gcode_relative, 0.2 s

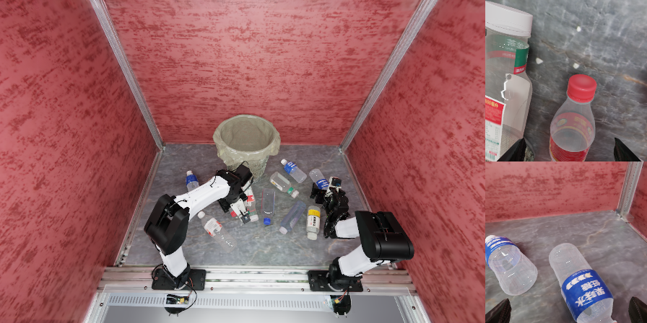R 377 -331 108, 96 -12 -24, -13 -99 -3, 91. L 282 101 101, 16 -3 -99, -53 84 -11, 65. Camera -126 68 903, 63 -1 -77, 1 -100 1

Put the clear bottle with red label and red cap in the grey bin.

T2 G91 G1 X-2.2 Y-2.8 Z-0.7 A1.3 B0.3 C-2.3 S64.0
